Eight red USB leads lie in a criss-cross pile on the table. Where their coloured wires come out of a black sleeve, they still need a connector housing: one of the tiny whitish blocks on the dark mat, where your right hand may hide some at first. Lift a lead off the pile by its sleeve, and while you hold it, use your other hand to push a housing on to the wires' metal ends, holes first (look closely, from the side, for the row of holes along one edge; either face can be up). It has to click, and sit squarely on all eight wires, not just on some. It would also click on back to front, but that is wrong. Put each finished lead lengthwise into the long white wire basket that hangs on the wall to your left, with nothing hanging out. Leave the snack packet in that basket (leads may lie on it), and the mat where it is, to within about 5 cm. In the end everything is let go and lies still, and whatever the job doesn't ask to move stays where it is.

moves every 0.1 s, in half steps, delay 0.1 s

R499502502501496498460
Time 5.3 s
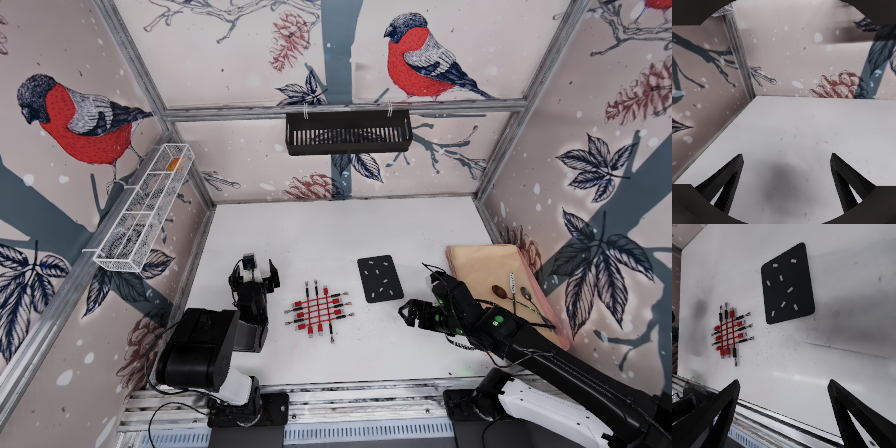C550 R552693326460580544590544501092 L435692367477519595597508522092

R499502504501492498460
R496506509503482492460
R494508515503472488473
R491508520506460485482
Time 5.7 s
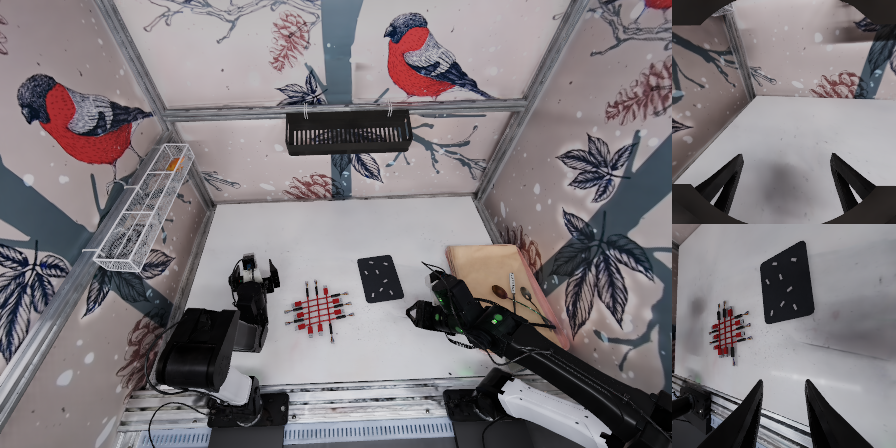C550 R553694327461581542591542503037 L435692367477519595597508522092

R488500525510452485495
R483492529513446485500
R478490529515442486500
R478494529513440485500
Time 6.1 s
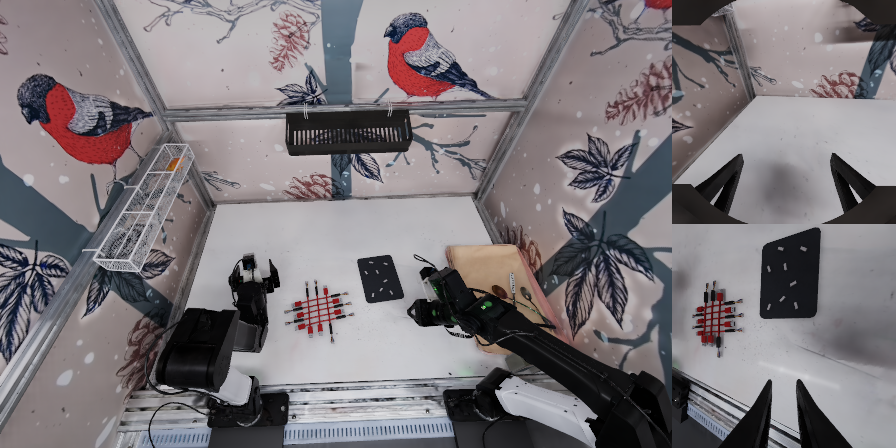C550 R553697330461585534592534520026 L435692367477519595597508522092

R481496528513440485500
R484498528511440483500
R486500524511440483500
R488502521510440482500
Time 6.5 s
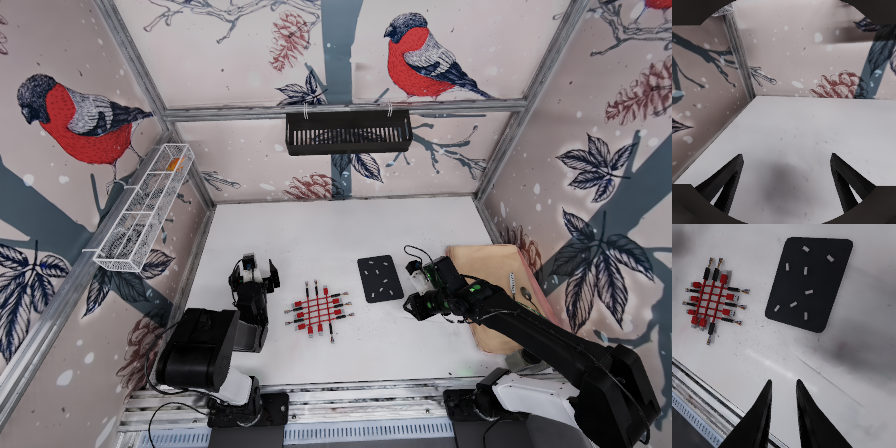C550 R551699335460587527586525545026 L435692367477519595597508522092

R488504518508440481500
R488504518508440481500
R490506518506440480500
R493508517506440480500
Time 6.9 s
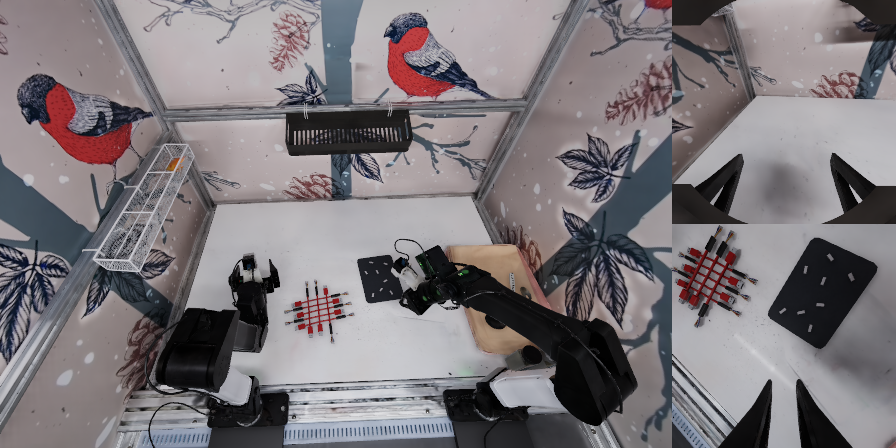C550 R549700339462590520573515567026 L435692367477519595597508522092

R494508515504442481500
R494510515504442481500
R497510515504442481500
R499512516505442479500
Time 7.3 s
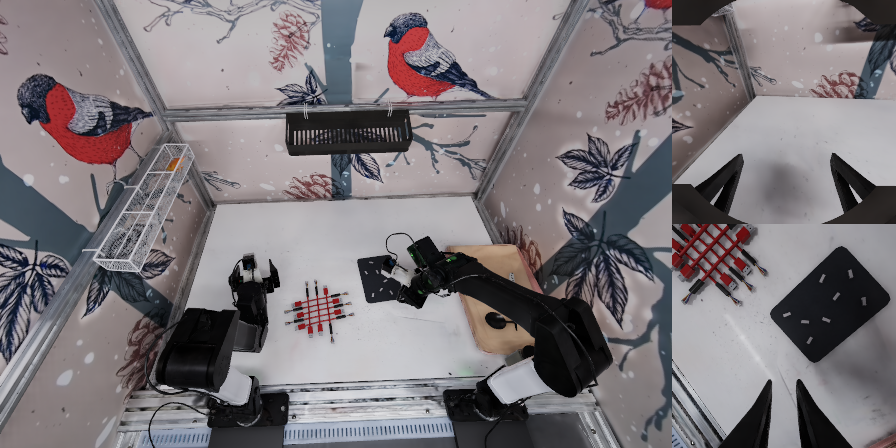C550 R547702343466593514553507584026 L435692367477519595597508522092

R500514514503444478500
R502514516504444476500
R502514516502444475500
R504514515504444473500
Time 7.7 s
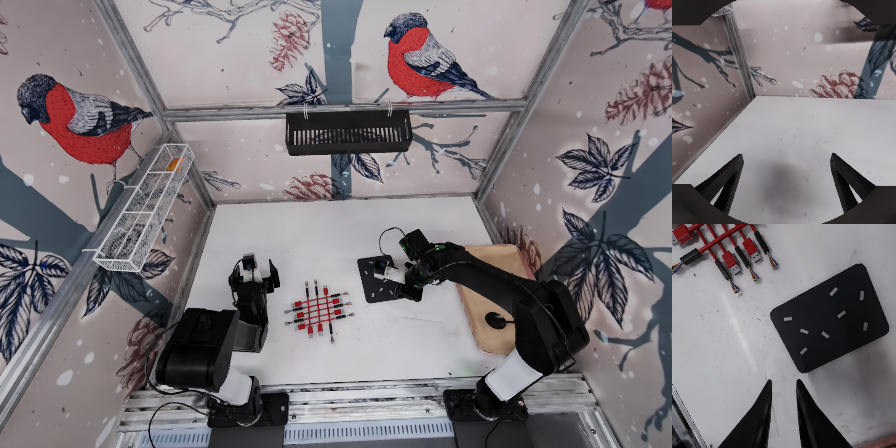C550 R546704348471595509531500595026 L435692367477519595597508522092

R504516512504444473500
R503518509502442472500
R503518509501442474500
R502518511499442473500
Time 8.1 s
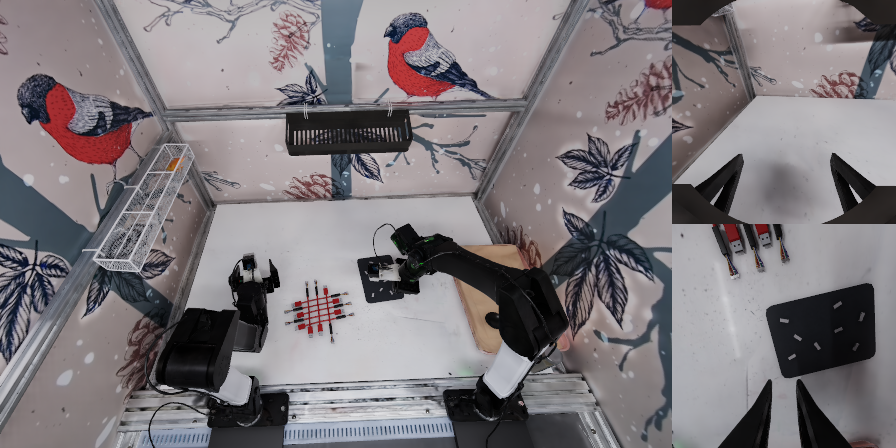C550 R545706352479597507506494600026 L435692367477519595597508522092

R505516511499444473500
R506518509500444471500
R507518507500444471500
R507524505498450474500
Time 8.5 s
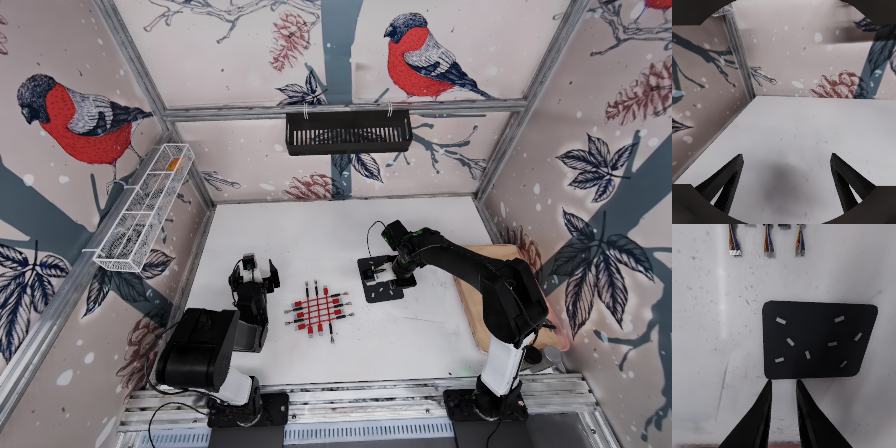C550 R543708357487599506480491598026 L435692367477519595597508522092

R509528501497458476500
R509526497495470482500
R510524492495478487500
R507520493495486489500
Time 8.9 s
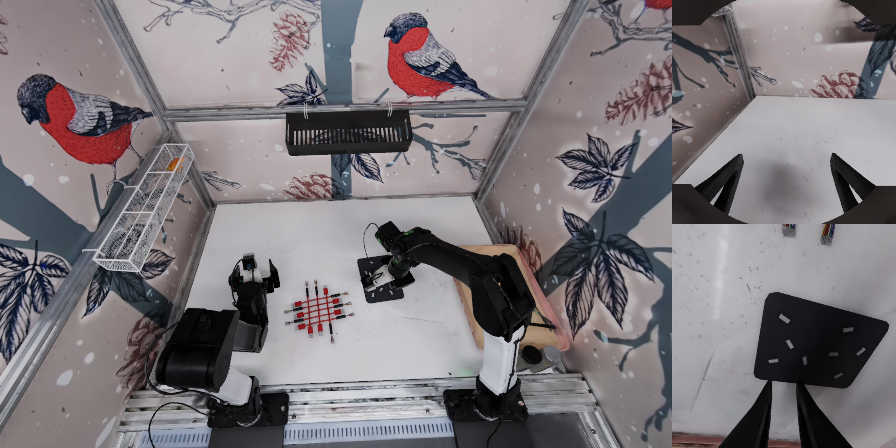C550 R544712359494600506462492592026 L435692367477519595597508522092

R506522492496490492500
R504528491494492491500
R506526487493492493500
R507528483491494492500
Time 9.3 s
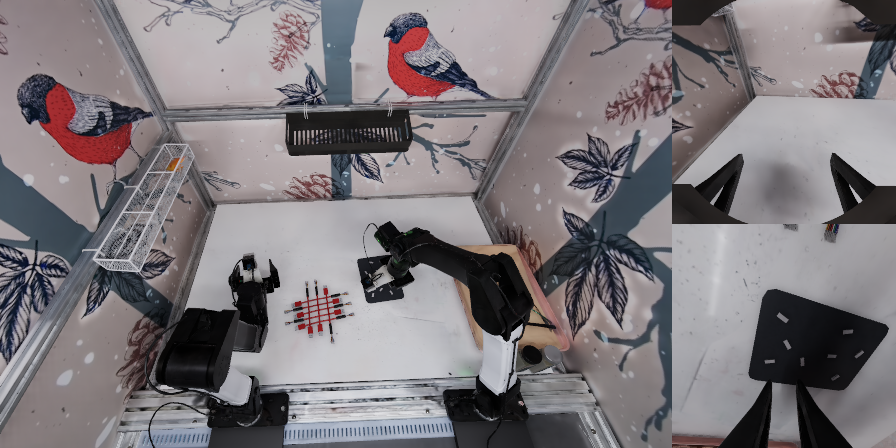C550 R543713360494600508459491591026 L435692367477519595597508522092

R508528481491494492500
R509526480491494492500
R509524480491494492500
R509522480491496492500
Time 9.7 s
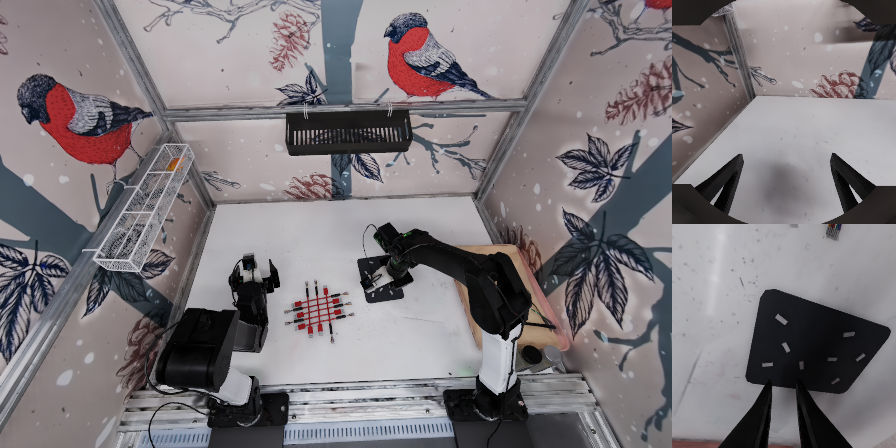C550 R543714360494599508458490590026 L435692367477519595597508522092

R509520480491496492500
R510520478490496490500
R510520478490496490500
R511516481490496493500
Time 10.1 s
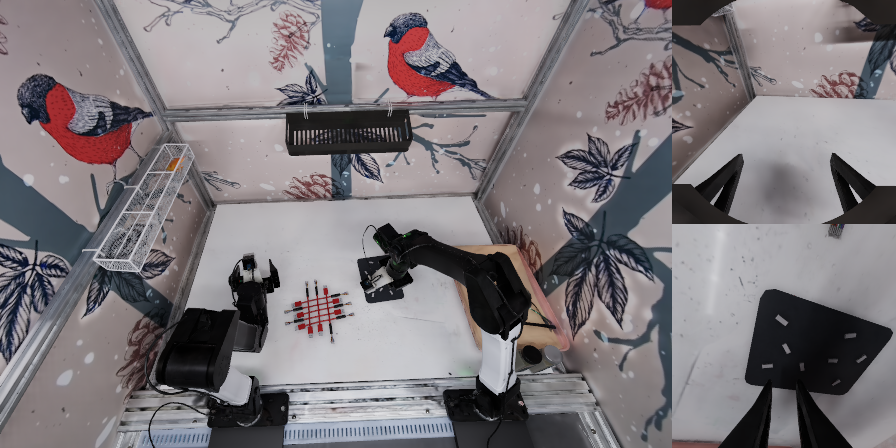C550 R543715360495600508458491590026 L435692367477519595597508522092

R508510484492498494500
R508502488495500497500
R505500493
hold
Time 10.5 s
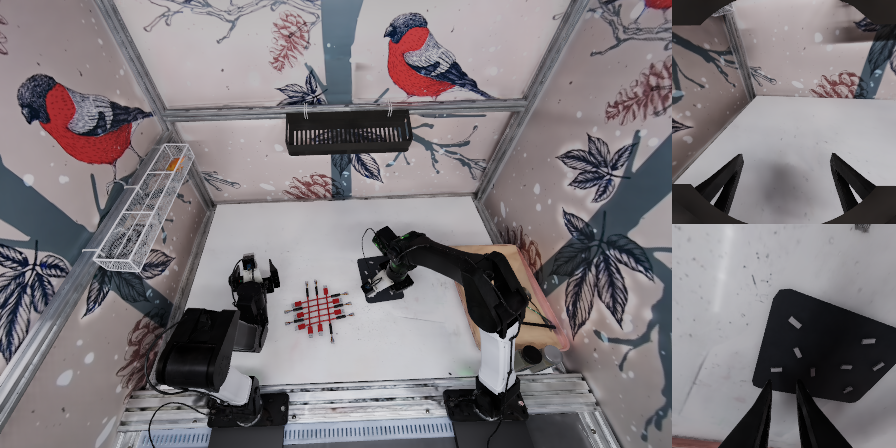C550 R544717358498600504457495590026 L435692367477519595597508522092

hold
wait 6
R503510502499502497500
R506518502499502494500
R506522502497504493500
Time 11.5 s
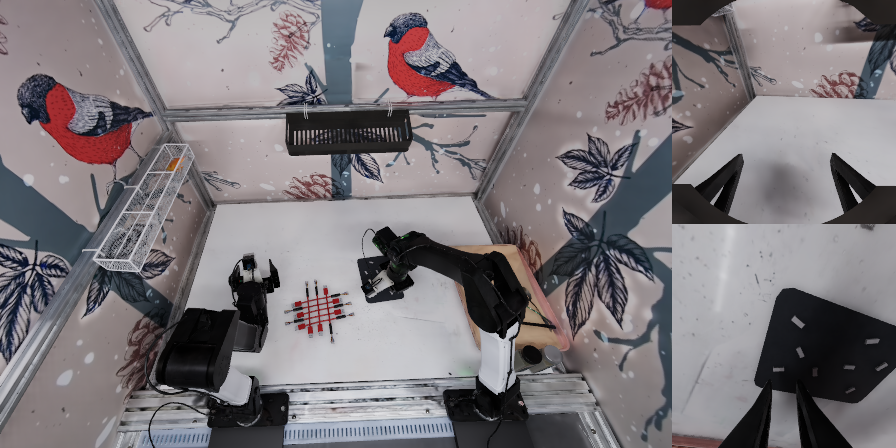C550 R544717357498600504457496590026 L435692367477519595597508522092

R504516501
R501508503
R501506503
R502510501498502499500
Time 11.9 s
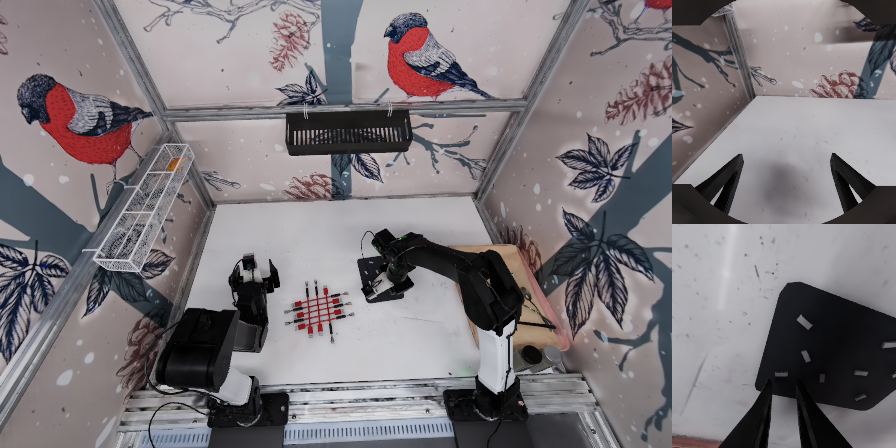C550 R545719357501600502457499590026 L435692367477519595597508522092

R501516498
R500518500497502498500
R501520498
R500520500497502498500
R499512502
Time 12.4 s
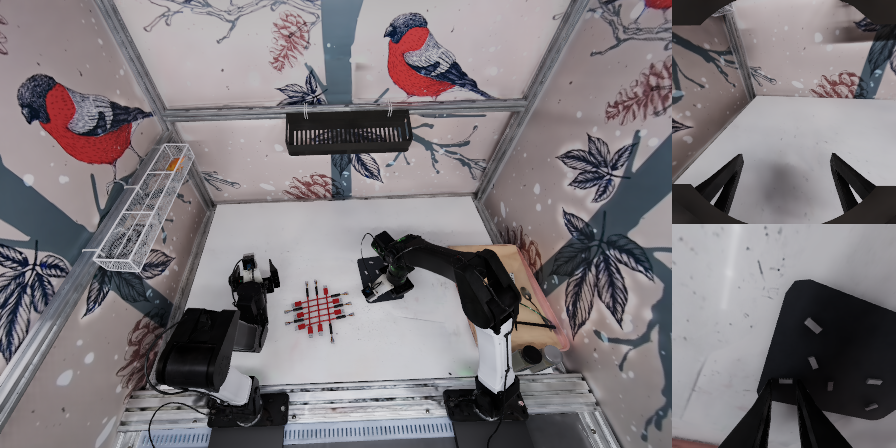C550 R546722356503600500457501590026 L435692367477519595597508522092

R499508504
R499506504
R498506503
R498506503
R499506504
R499506504
R498506503
R498506503
R498506503
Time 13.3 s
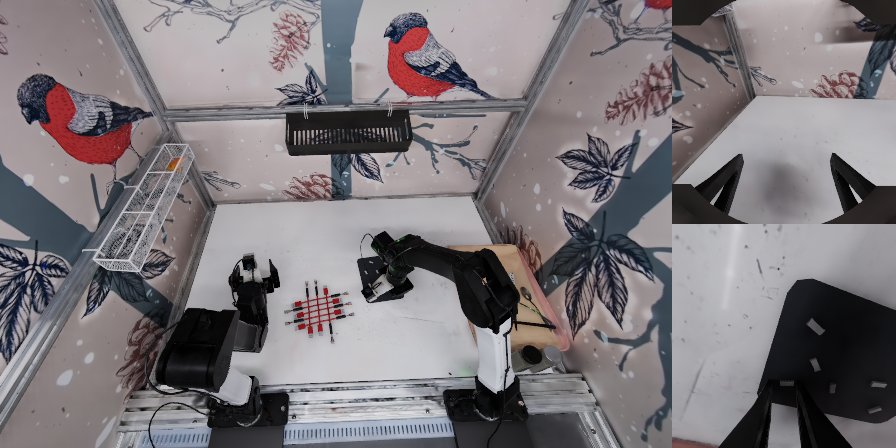C550 R546722356503600499457502590026 L435692367477519595597508522092

R501506503
R500506500
R500506500
R500506500
R500506500
R500506500
R500506500
R500506500
R500506500
R500504500500500500483
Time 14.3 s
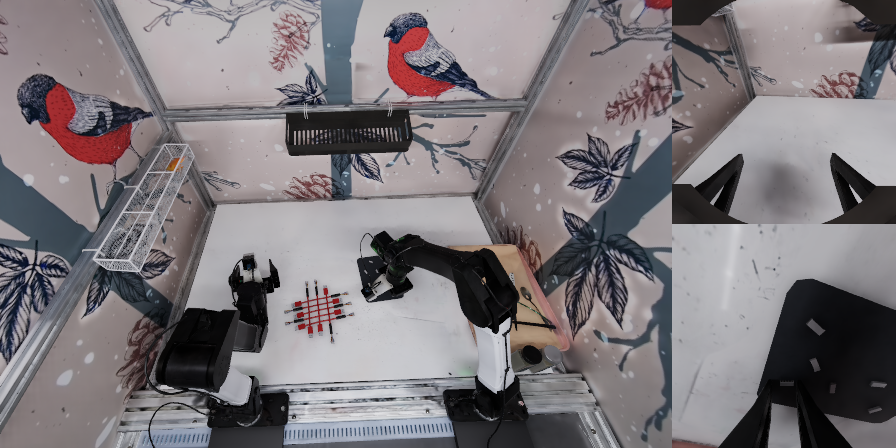C550 R546722357503600500458502591026 L435692367477519595597508522092

R500502500500500500483
R503502495497500498491
R506502492
R505498493497500498488 L505502496496500499500
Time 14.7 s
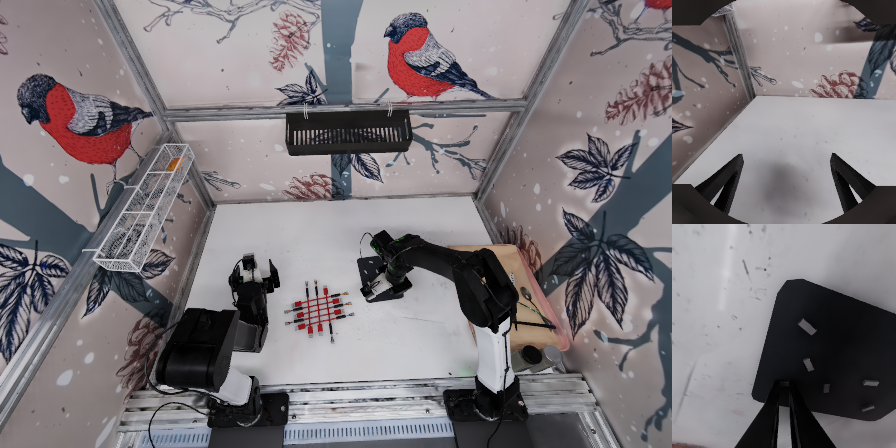C550 R545722358502600501458500591012 L435692367477519595597508522092

R505492493498500499488 L511502495492500497500
R503480495501500503489 L525504488482502495460
R501468496504502505490 L537502482476500493460
R501454491504508515490 L549508478463500490460
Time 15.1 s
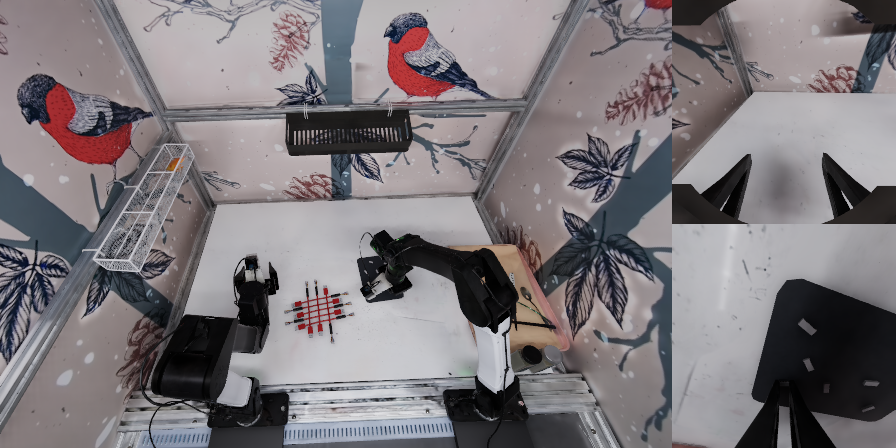C550 R545722358502600501458500591011 L438693365479524595598509520064

R502440487506514523490 L552520473455498488467
R503426478504520534490 L552536466445496489476
R499414480502526543490 L549546456437494489492
R494410481503530548490 L548550451435494489500
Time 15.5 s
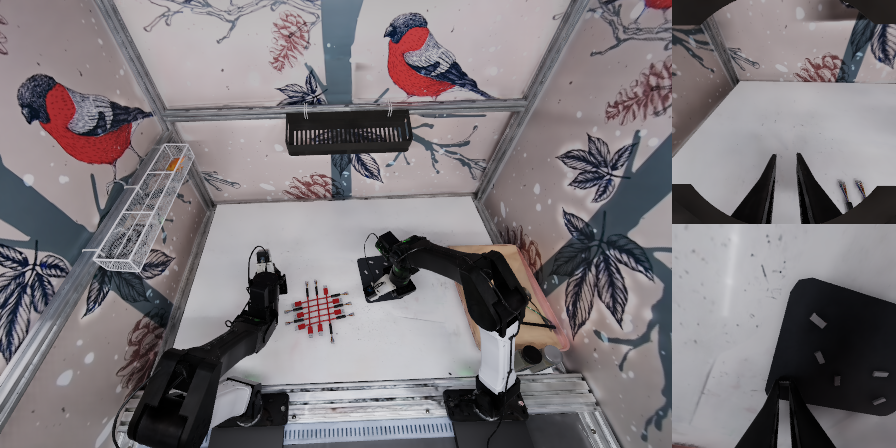C550 R547720354496600500464499593011 L450691363485540590599506514021

R490414476502532550490 L546544447437494489500
R489418470501532552490 L544538446439494490500
R487418469500532553490 L545536444441494491500
R486416474500532553490 L549536446441494491500
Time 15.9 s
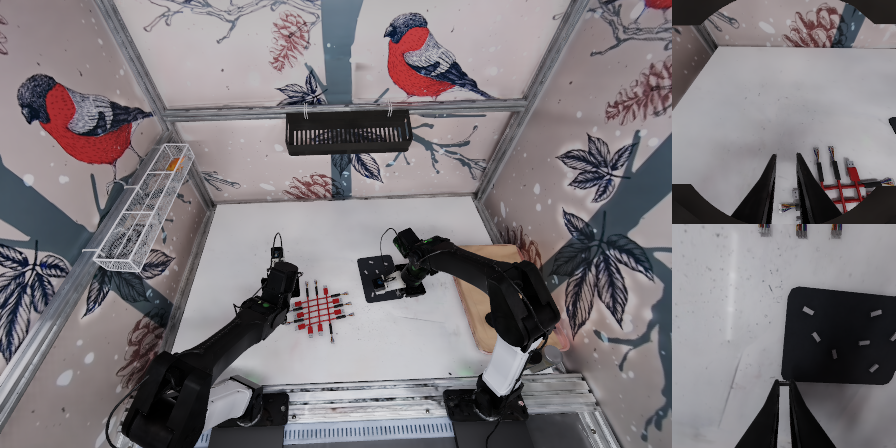C550 R549712350478598500481495598011 L460695358489564576599504511021

R485414475502530554490 L553538444440496488500
R485414473502530554490 L545540451446496490500
R486416471502530554490 L539542461454496490500
R484428482502520543490 L520534470467496495500
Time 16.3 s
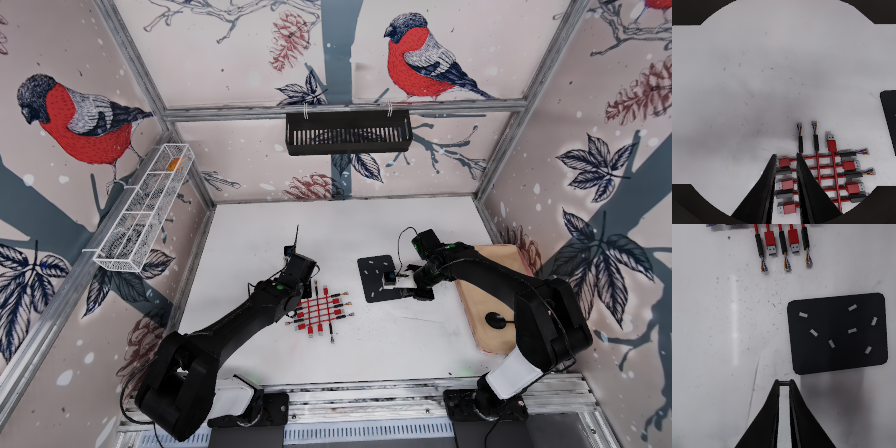C550 R550705346460591504500496600011 L469699353493581558600502510021

R483432486503518541490 L512530482479496495500
R483436486503518538490 L510522492488496497500
R491436482504518537490 L511520502492496497500
R489440488507512532490 L509514504
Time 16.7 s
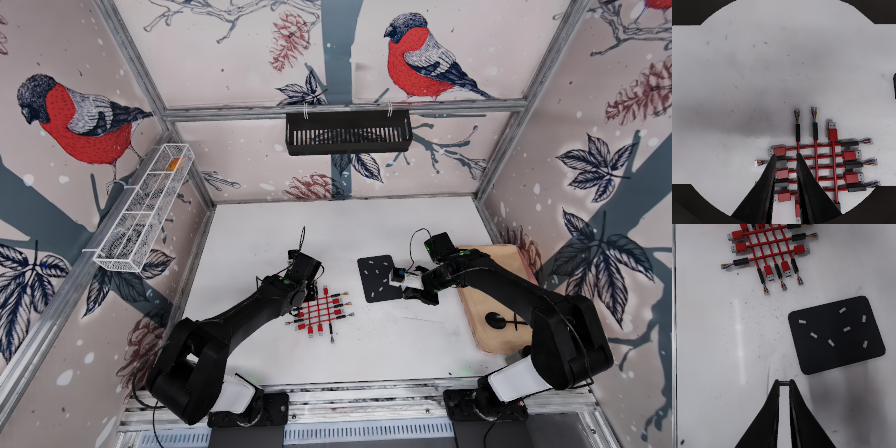C550 R550700342448585506512500599011 L470704351493587548599502511021

R488442492509510530490 L510506507
R488448492508508527490 L509498511
R490448490506510526490 L509500511
R490444490509510526490 L509502511
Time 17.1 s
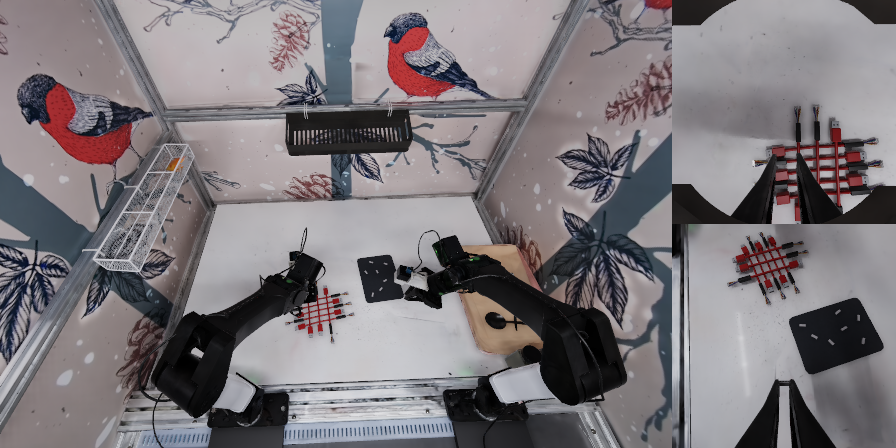C550 R551698341441581509519503598011 L471707351493588547599502511021

R490446493509506523490 L508500510
R492450494509506523490 L507498507
R492452494510506521490 L505496506
R492456494509504518490 L505496506
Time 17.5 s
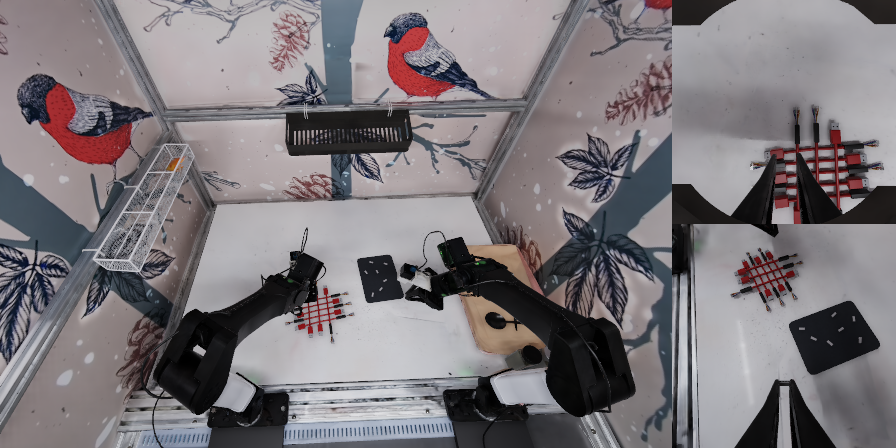C550 R551695340438577512524505597012 L471707351493588547599502511021

R491458496510500517490 L505496503
R491460499511498515490 L505496503
R491462499511498512490 L505494503
R491464499511498512490 L503496502
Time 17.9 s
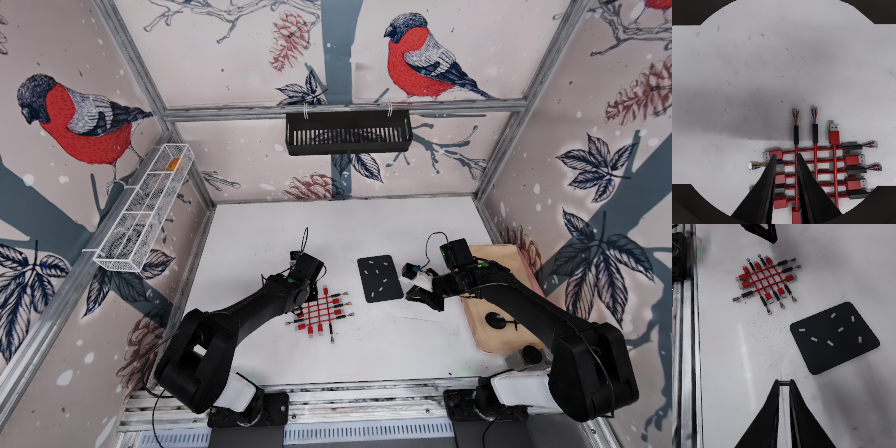C550 R551694339436576513526506596012 L471707352494588547599501512021

R491464499511498512490
R493468500510498510490
R496480499507498507490
R498492499
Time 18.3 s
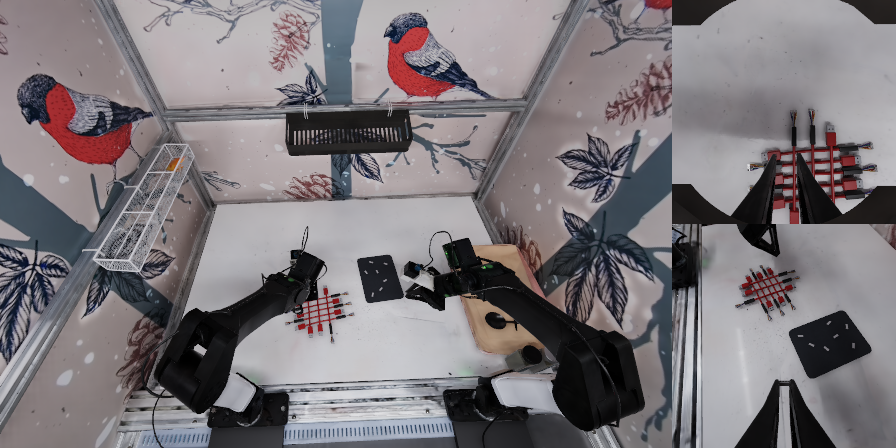C550 R550690339433572515525503597012 L472706352494588548599500512021

hold
hold
hold
hold
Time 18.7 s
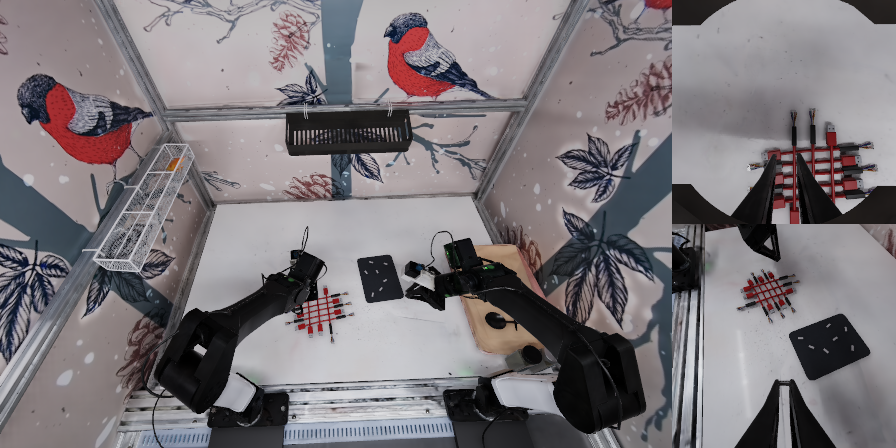C550 R549690339432571516525503597012 L472707352494588547599500512021

L501508506
L505516511501500498500
L509528523504500498500
L515534535508500496500
L516538540509500494500
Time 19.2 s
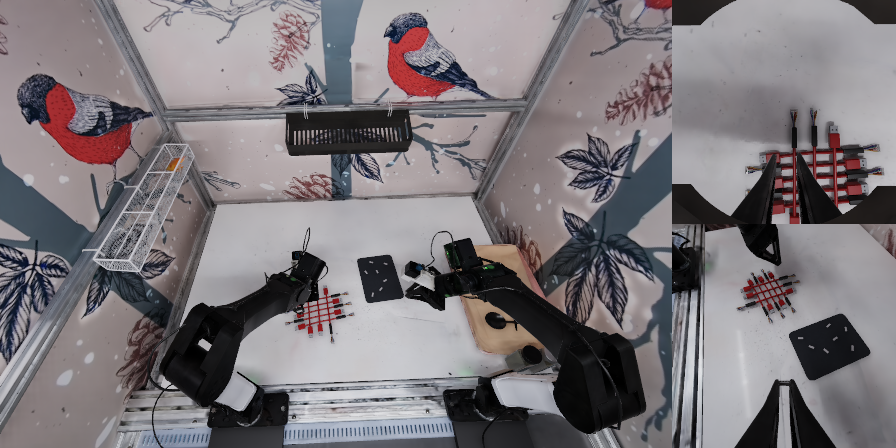C550 R549690339432571516525503597012 L473710353493589546599501512021

L514536536509500494500
L510528531509500494500
L507524522506500495500
L501524513
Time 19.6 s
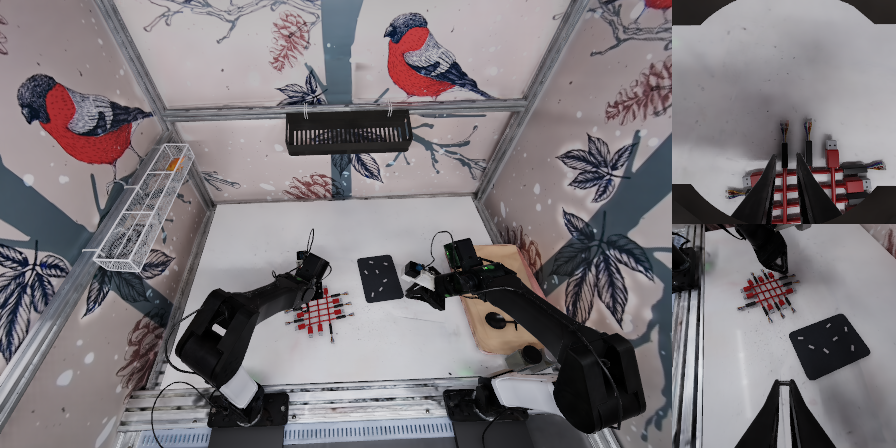C550 R549690339432571516525503597012 L475715357495588548599499511021

L498522506
L494522501499500502500
L491524496
L490526493495500504500
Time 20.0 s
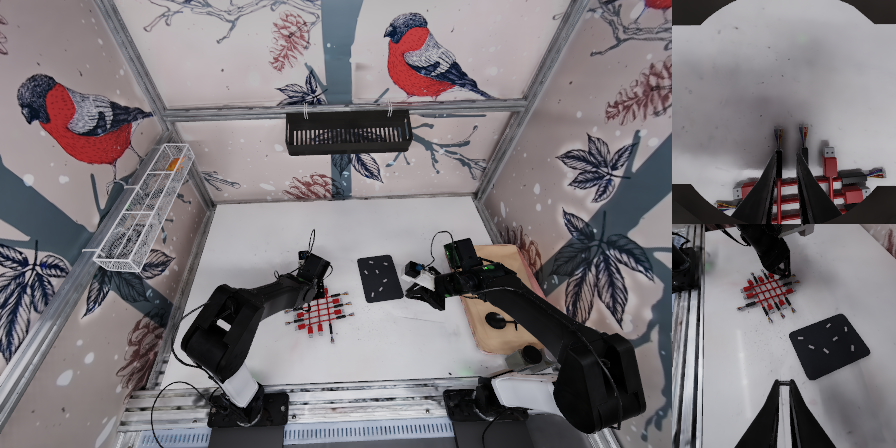C550 R549690339432571516525503597012 L476718359496588548599498511021

L490522493
L488522492495500504500
L489516495
L491514496
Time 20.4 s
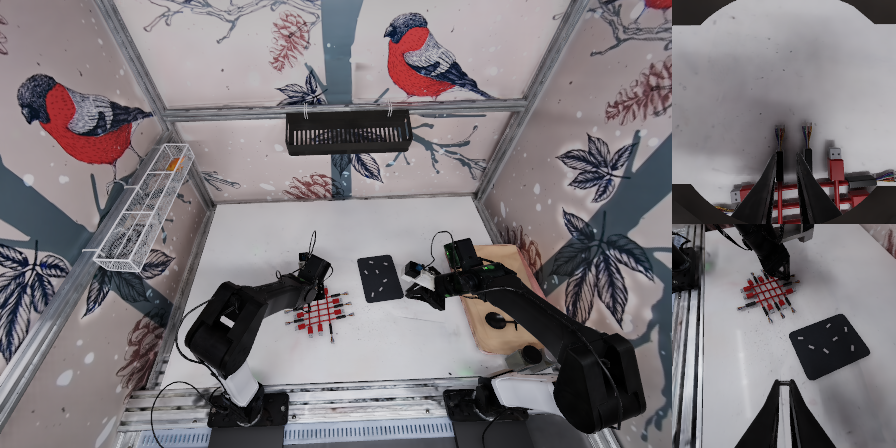C550 R549690339432571516525502597012 L476720358495588546599499511021

L491510496
L491508496
L492508497
L491508496
L492508497
L492508497
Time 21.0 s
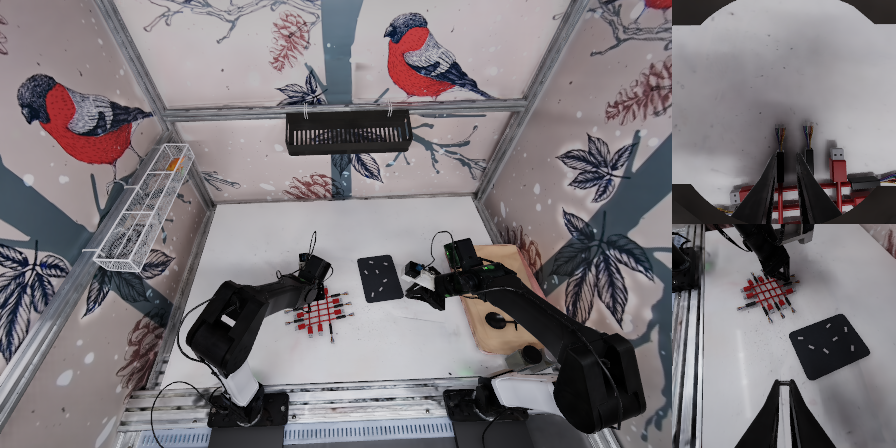C550 R549690339432571516525502597012 L476721358495589546599500511021

L492506497
L496502499
hold
hold
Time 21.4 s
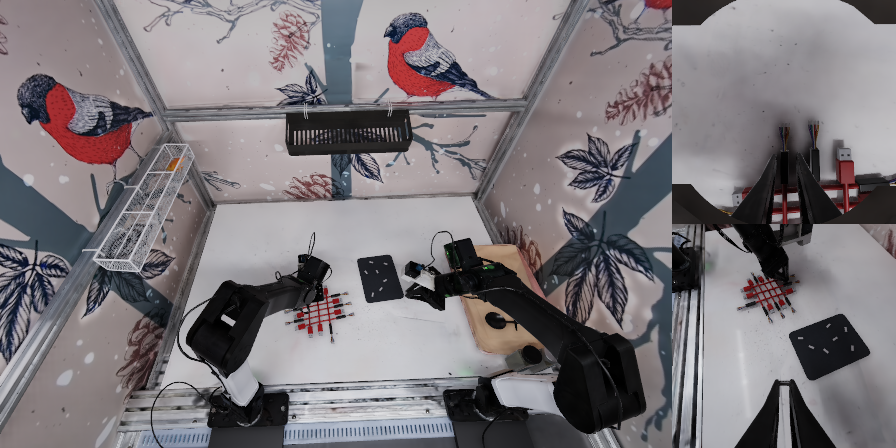C550 R549690339432571516525502597012 L475721358495589545599500511021

hold
L500500500501500498478
L500500500500500500478
L500500500500500500493
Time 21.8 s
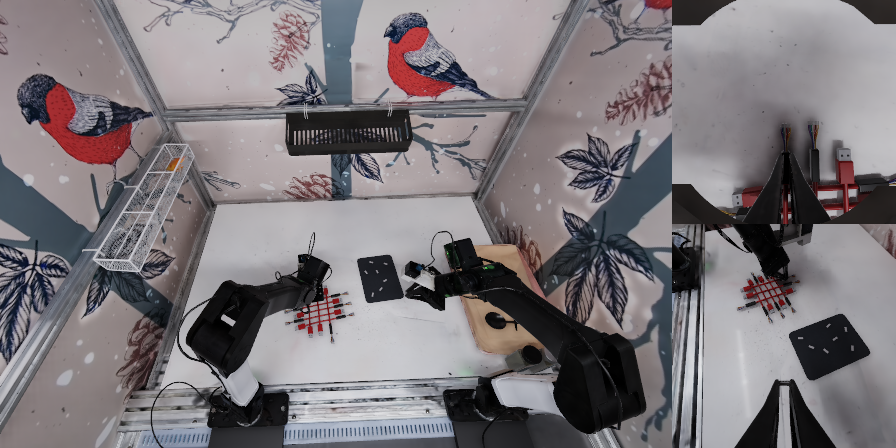C550 R549690339432571516525502597012 L475721358495589546599500511007

L500498500500500500494
L500498500500500500494
R499500502503498499490
R497498501506498502490
R493496503517492504490 L500496500
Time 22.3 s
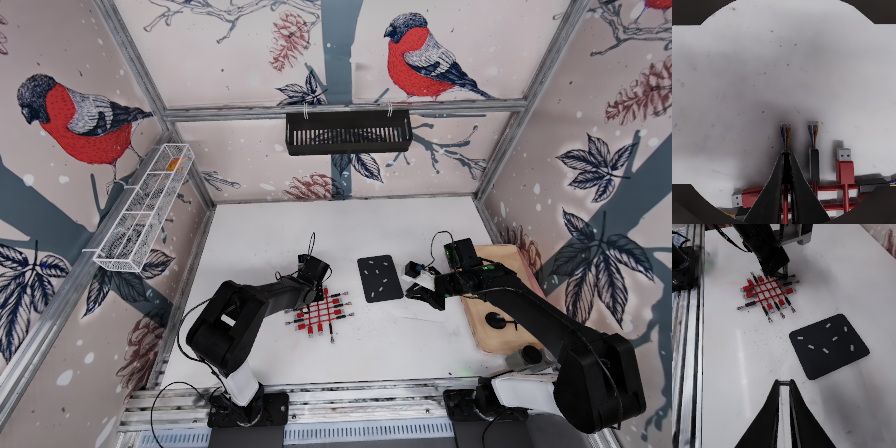C550 R550690339432571516524502597012 L475722358495589546599500511007

R489492505526488508490 L500492500
R483486510537482510490 L500478500
R478482511544478513490 L500464500
R474476514549474517490 L504442501501500496494
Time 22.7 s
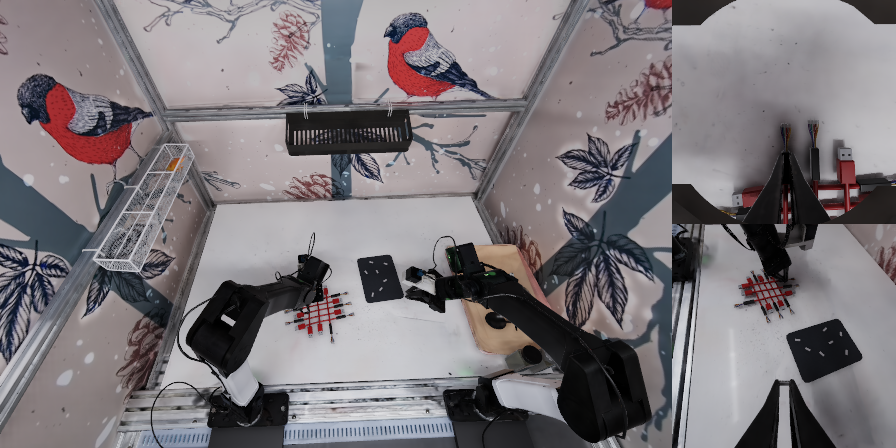C550 R549690339430569521520491598012 L475722357494589545599501511007

R471474514551472518490 L511422502504500491494
R468470515553470519490 L522414500507500478494
R468468515553470519490 L530420491506500470494
R468466512554468520490 L541434482505500460494
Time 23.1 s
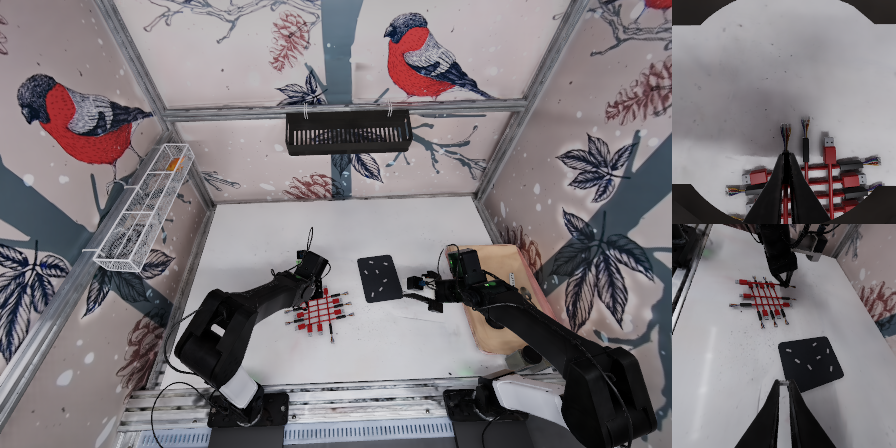C550 R547690340424560526510471595012 L476713356499589546599496510007

R468464512554468520490 L550444476505500450494
R469464513556468521490 L556452471504500445494
R470464511556470521490 L557456466503502442494
R472468510554470520490 L562454472506502438494
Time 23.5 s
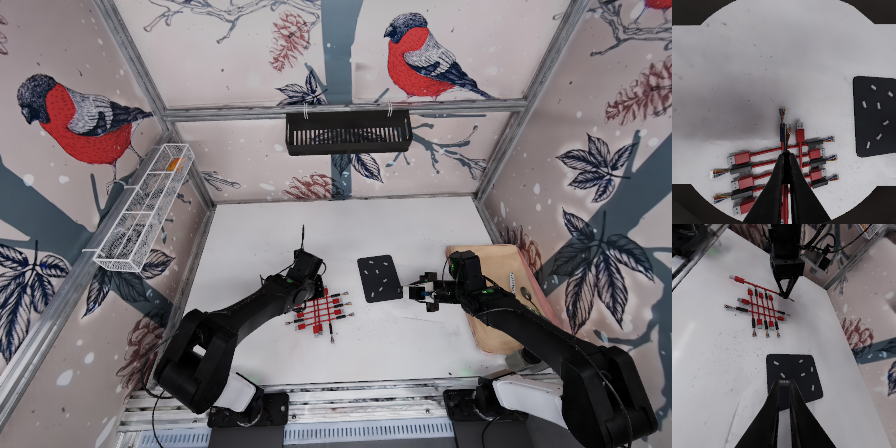C550 R544688341417547529501449586012 L482706352517587547597476509007

R472470510554470517490 L565448476507500437494
R472470510554470517490 L567444480508500435494
R473472508554470517490 L567440480509502434494
R474472506554470517490 L570438480512502433494
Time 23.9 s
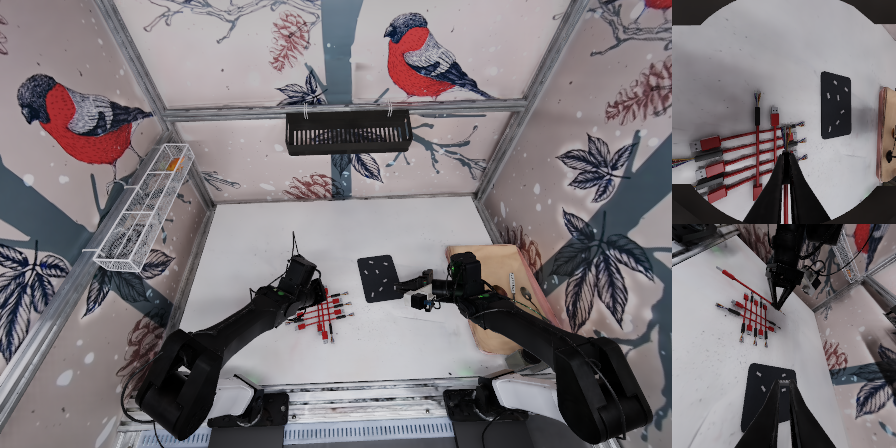C550 R541685343410534528496430571012 L488702347539579548587451510007

R477472506554470517490 L571434478512504433494
R477470506555470518490 L572430479512504433494
R476472503555468518490 L574424480513504431494
R477472501555468518490 L575422479513506431494
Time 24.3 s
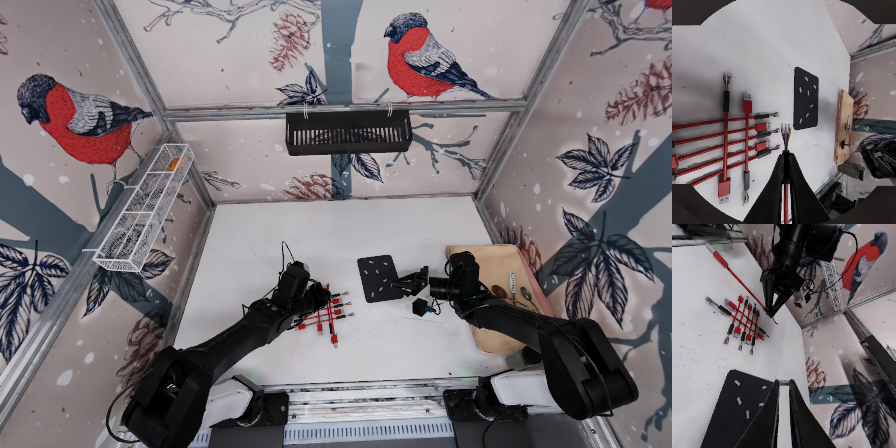C550 R538684344405522524493415552012 L495698343558565550570429510007

R478472500556470517490 L573420477514504430494
R478470500556470517490 L572414476516504431494
R478472500556470517490 L572410476517504429494
R474472499553472514490 L568402478518504428494
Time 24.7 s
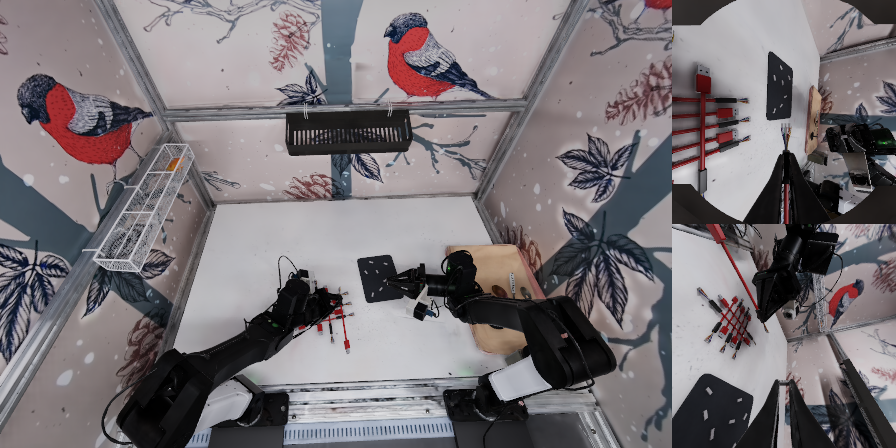C550 R535682345402511515494405530012 L503694338573546550549413509007

R470470501550474515490 L565402479518504428494
R476468503538482511490 L548418487514504444494
R464476500529486507490 L538420490513502449493
R460482499520488506490 L532418493515500452494
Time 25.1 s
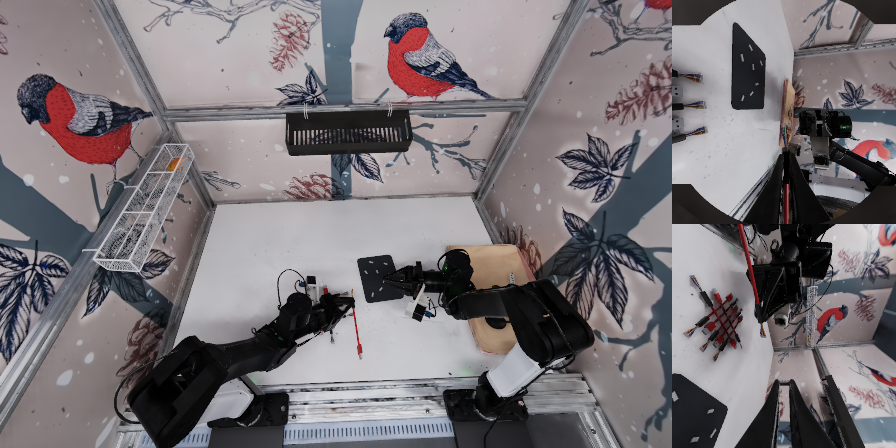C550 R532680346400503507498401511012 L511688335583525550525404507007

R458488501514490505490 L531430487515500457494
R462494506509496504490 L522442489511500466493
R467496509 L513446495512498472493
R470496511 L508450498511498476493
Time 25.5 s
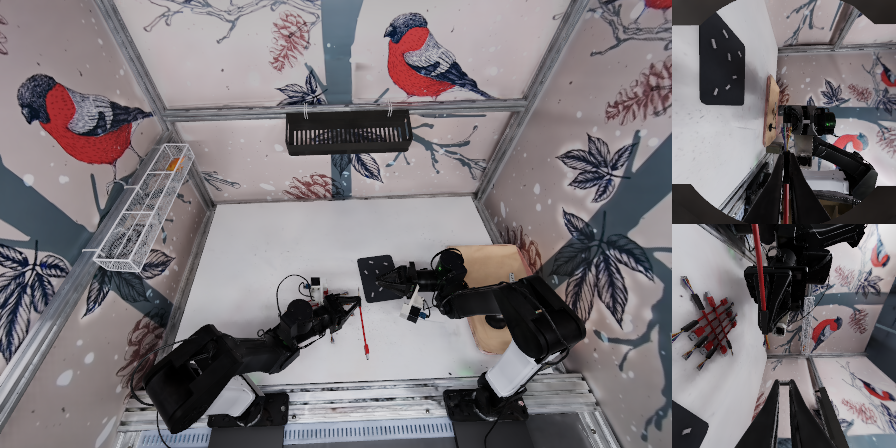C550 R527679344400501501499400504012 L515684333586512550511401504007

R473498515 L508462496508500481493
R474498516 L509468494507500483493
R474500514 L507470493507500486493
R474500514 L506474492505500489493
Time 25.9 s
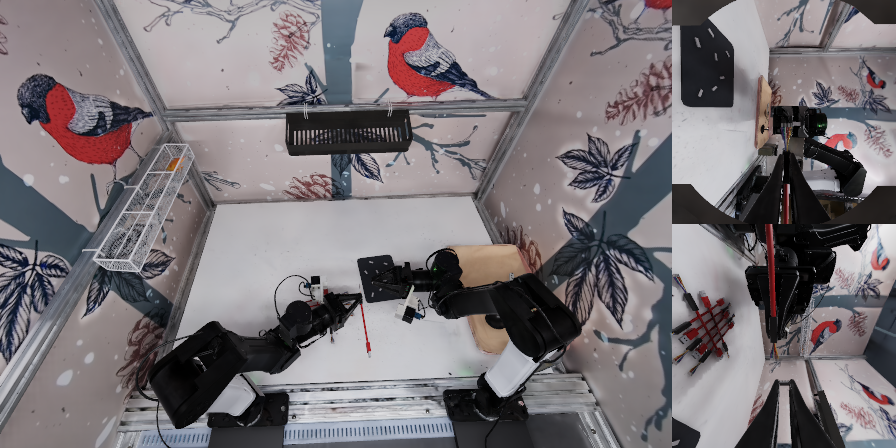C550 R524678344400501501499400502012 L515681334586506551506400503007

R479500513 L505474493507500490493
R485500514 L505476493506502492493
R490500515 L505476493506502492493
R490500515 L503480495506502492493
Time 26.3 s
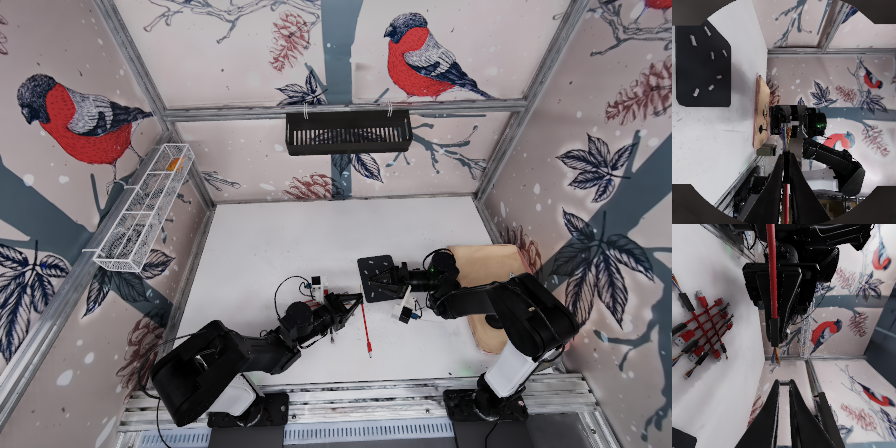C550 R522678344400501501499400502012 L516680333586505551504400502007

R491500513 L501484496505502493493
R491500513 L499488497
R492502509
R494500505
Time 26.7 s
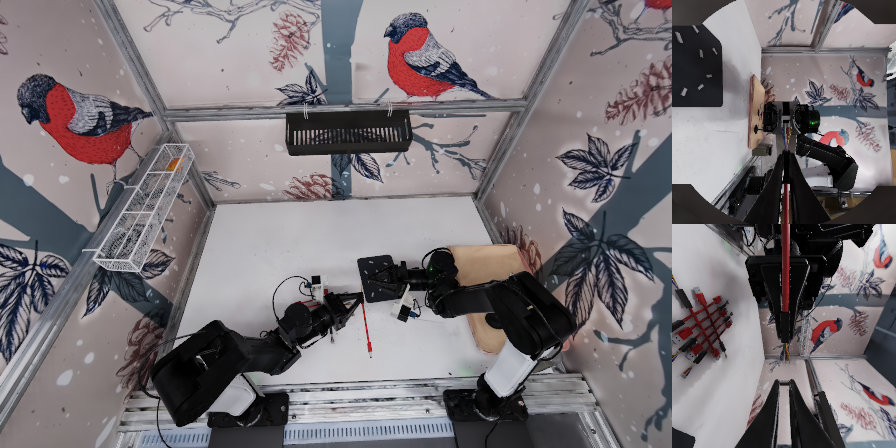C550 R522679345400501502499400502012 L516678333586501551501400500007

R496500502
hold
hold
hold
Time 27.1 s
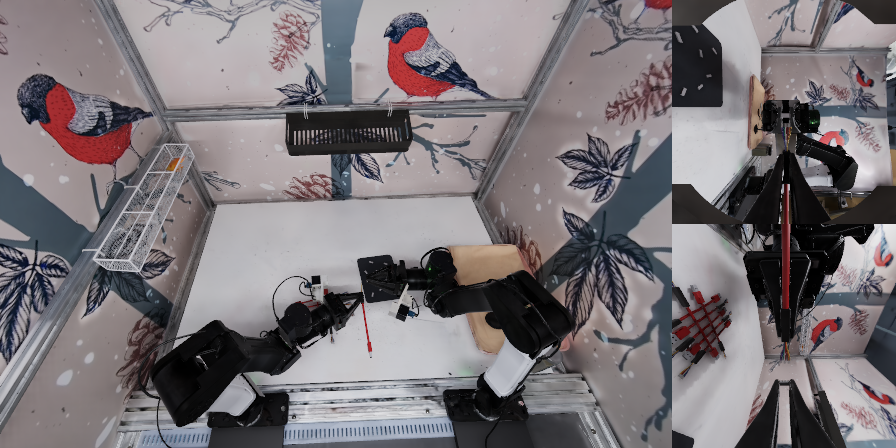C550 R521679345400500503500400502012 L516678333586501551501400500007

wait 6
R494500501
R490500500
R484500502
R483500500
